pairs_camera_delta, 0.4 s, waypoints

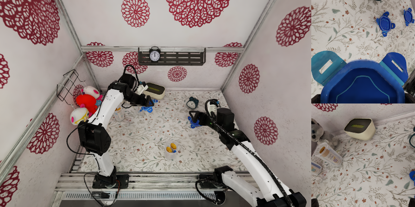R 241 59 750, -43 -34 83, 86 13 50, 92. L -53 5 796, 64 34 69, 73 1 -68, 85. Camera 879, 0 -64 -77

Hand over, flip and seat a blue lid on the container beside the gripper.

R: position x=+69 y=+53 z=-17 rotation rx=-20.6 ry=+23.5 rz=-16.3 grip=+1 | L: position x=-142 y=+6 z=+39 rotation rx=+15.1 ry=-12.2 rz=+23.3 grip=-11
